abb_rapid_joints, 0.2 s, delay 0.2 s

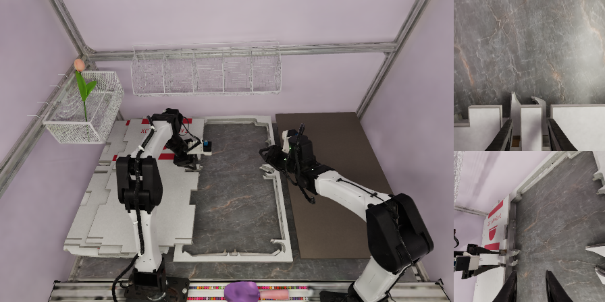R joints 28 103 68 6 -16 52, 441 -24 165, 62 63 -47, 5 -63 -77, 31. L joints 0 124 110 -74 22 86, 428 247 99, 2 -37 -93, -100 -7 1, 39. Camera -93 46 876, 60 8 -79, 9 -100 -3
T_ROB_R: MoveAbsJ [28.2,103.0,67.9,5.8,-16.0,52.3], vmax, fine, tool0;
T_ROB_R: g_MoveTo 30.6;
T_ROB_L: MoveAbsJ [0.3,124.4,109.6,-73.7,21.7,86.2], vmax, fine, tool0;
T_ROB_L: g_MoveTo 39.3;

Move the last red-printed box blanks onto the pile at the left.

T_ROB_R: MoveAbsJ [28.2,103.0,68.0,5.8,-16.0,52.3], vmax, fine, tool0;
T_ROB_R: g_MoveTo 29.6;
T_ROB_L: MoveAbsJ [0.4,124.9,107.5,-70.9,21.7,86.2], vmax, fine, tool0;
T_ROB_L: g_MoveTo 38.4;
